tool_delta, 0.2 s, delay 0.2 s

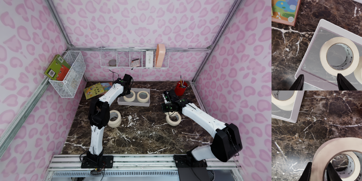R 224 740 445, -8 88 46, 99 1 16, 24. L -107 760 597, -15 89 44, 93 -3 37, 57. Camera 880, 0 77 64, 100 0 0

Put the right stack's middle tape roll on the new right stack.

R473527504496506506476 L495510526508500498501
